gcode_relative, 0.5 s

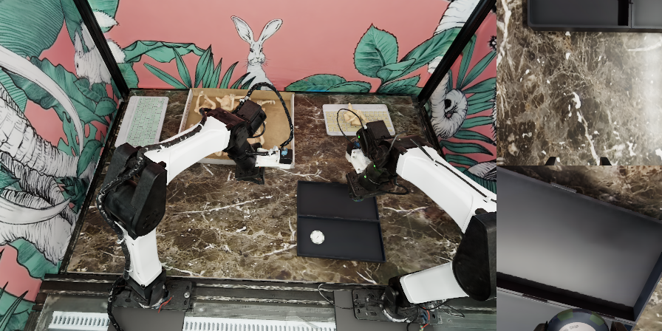R 269 -231 103, 12 3 -99, 25 -97 0, 38. L 298 38 118, -3 -41 -91, -100 3 2, 27. Camera -119 46 831, 54 3 -84, 5 -100 -1

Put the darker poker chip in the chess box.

T1 G91 G1 X-53.7 Y-5.0 Z-15.2 A0.0 B-0.2 C-0.5 S32.6
T2 G91 G1 X0.0 Y0.0 Z0.0 A0.0 B0.0 C0.0 S27.3
